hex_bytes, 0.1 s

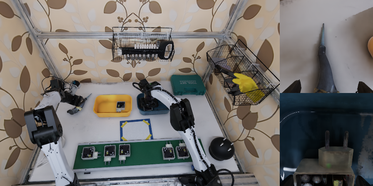R 71 845 598, -1 99 16, 99 -1 12, 79. L -398 777 609, 25 80 55, 92 -1 -39, 75. Camera 867, 1 76 65, 100 -2 0

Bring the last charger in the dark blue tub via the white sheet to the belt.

7FC804802800800800279800800800800800800359
